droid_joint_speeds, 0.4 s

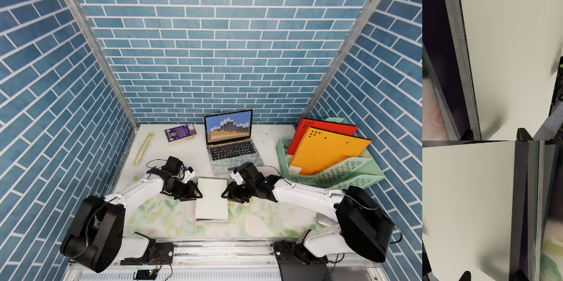R joints 43 88 45 -16 -27 54, 208 -18 83, 4 65 -76, -6 -76 -65, 34. L joints -19 83 43 -37 42 -20, 206 115 89, -7 -68 -73, -5 -73 68, 32. Camera -55 60 800, 64 -1 -77, -1 -100 1

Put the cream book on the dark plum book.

[-0.01, 0.03, -0.02, -0.03, 0.03, 0.00, 0.64, 0.00, 0.02, -0.02, 0.04, 0.00, 0.01, 0.65]
